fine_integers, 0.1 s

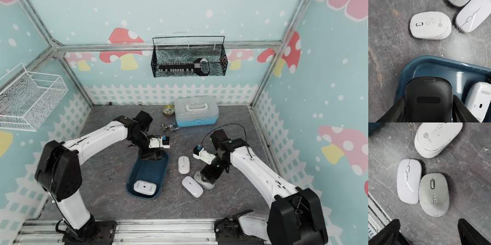R 209 -189 107, 0 30 -95, 77 -61 -19, 77. L 301 58 108, -9 -42 -90, -100 0 10, 55. Camera -53 -78 797, 63 0 -78, 0 -100 0
20895,-18910,10676,-25893,-12172,-1801,7716,30150,5756,10799,19657,-19193,3366,5478

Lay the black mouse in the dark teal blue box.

19271,-20638,7887,-26884,-14204,-1123,7738,29626,6436,9743,18969,-22319,3822,1461
